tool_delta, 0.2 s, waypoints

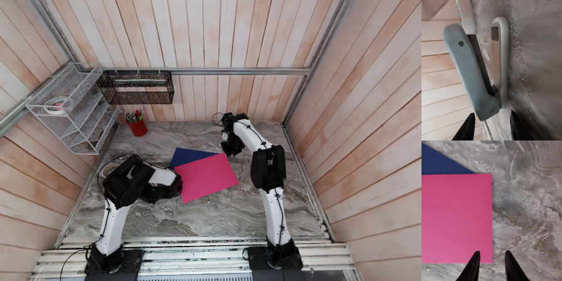R 106 713 488, 0 100 -1, 95 0 33, 31. L -356 773 308, -92 38 12, 37 93 -8, 41. Camera 800, 0 77 64, 100 0 0

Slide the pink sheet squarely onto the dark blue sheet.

R500500500500500500499 L503500497501503498499
